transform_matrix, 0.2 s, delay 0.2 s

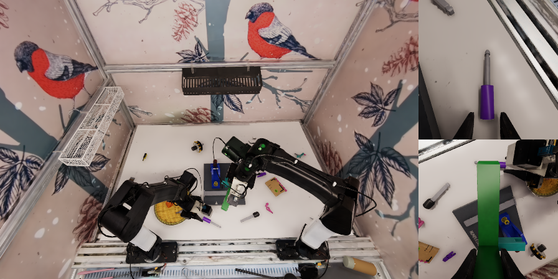R 199 -31 214, 3 22 -98, 38 90 22, 24. L 136 103 27, -29 -57 -77, -90 45 1, 28. Camera -119 63 883, 64 0 -77, -2 -100 -1
right matrix: -0.926 0.376 0.034 0.199 0.374 0.901 0.219 -0.031 0.052 0.216 -0.975 0.214; gripper: 0.024
left matrix: -0.337 -0.895 -0.291 0.136 -0.690 0.445 -0.571 0.103 0.641 0.008 -0.768 0.027; gripper: 0.028

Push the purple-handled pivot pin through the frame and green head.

right matrix: -0.926 0.376 0.035 0.199 0.374 0.901 0.220 -0.031 0.051 0.217 -0.975 0.214; gripper: 0.000
left matrix: -0.324 -0.898 -0.298 0.128 -0.666 0.440 -0.603 0.091 0.672 0.003 -0.740 0.017
